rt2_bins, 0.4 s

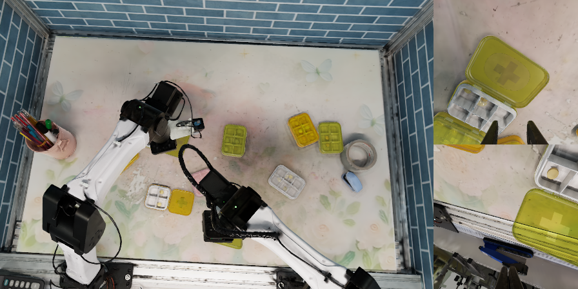R 124 -20 122, -42 32 -85, -1 -94 -35, 2. L 386 128 79, 5 -3 -100, -96 -28 -4, 26. Camera 174 -27 948, 23 1 -97, 5 -100 0

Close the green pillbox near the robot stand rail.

0 100 125 129 101 80 111 250 129 127 129 126 126 127 182
